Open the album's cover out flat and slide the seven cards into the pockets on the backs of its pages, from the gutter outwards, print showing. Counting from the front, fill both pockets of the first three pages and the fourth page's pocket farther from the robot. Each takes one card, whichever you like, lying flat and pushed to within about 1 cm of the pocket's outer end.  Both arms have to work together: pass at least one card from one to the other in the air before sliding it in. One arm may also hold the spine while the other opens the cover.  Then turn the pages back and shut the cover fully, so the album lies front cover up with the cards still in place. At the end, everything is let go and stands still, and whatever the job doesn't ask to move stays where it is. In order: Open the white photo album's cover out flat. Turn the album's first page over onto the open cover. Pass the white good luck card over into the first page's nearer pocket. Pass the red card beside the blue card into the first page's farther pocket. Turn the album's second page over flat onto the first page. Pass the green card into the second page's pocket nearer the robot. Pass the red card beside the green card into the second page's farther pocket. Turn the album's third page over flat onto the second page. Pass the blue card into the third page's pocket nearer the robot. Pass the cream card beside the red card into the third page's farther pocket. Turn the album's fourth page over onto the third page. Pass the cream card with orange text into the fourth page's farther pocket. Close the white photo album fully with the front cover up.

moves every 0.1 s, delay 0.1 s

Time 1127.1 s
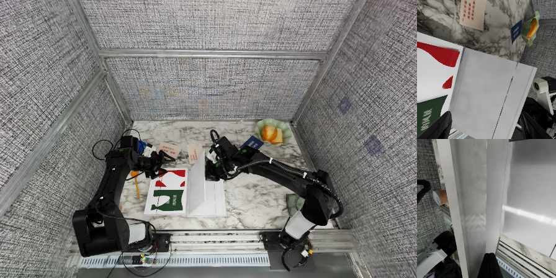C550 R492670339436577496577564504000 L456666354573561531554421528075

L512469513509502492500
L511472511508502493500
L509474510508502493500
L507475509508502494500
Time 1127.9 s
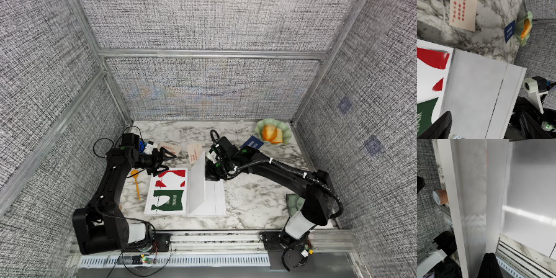C550 R492670339436577496577564504000 L458661356576557532551418525075

L504487504505501497500
L502494501
L501498500
hold
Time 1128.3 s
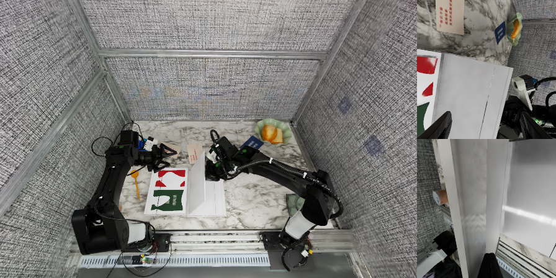C550 R492670339436577496577564504000 L459658358578553534549415521075

hold
hold
hold
hold
hold
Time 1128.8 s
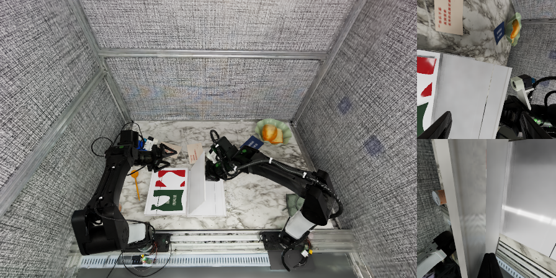C550 R492671339436577496577564504000 L459658358578553534549415521075

L499502499
L499502499
L499502499
R487500491500500506500 L499502499
R475500481500500512500 L500502499
R470497479500501514500 L500502499
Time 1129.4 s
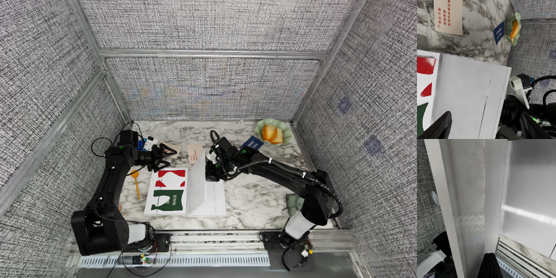C550 R492673338436577496577564503000 L459658357578553534549415520075

R459487480502500517500 L499502499
R452477486504501520500 L499502499
R457477492504502518500 L500502499
R456484492502502516500 L500502499
